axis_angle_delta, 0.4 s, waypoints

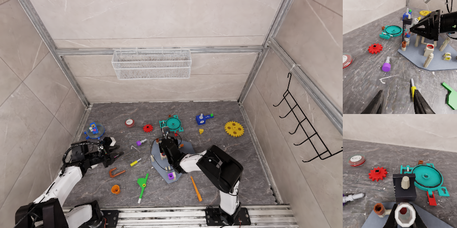R 387 -16 95, 91 24 -35, 25 -97 0, 17. L 284 220 137, 53 -73 -43, -81 -59 0, 39. Camera -104 -50 896, 64 0 -77, -2 -100 -1

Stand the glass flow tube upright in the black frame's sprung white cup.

right position: 0.2 0.1 -0.3; rotation: 0.14 -0.02 0.99 0.1; gripper: 0.2
left position: 0.0 0.0 0.0; rotation: 0.31 0.51 -0.80 0.1; gripper: 4.0
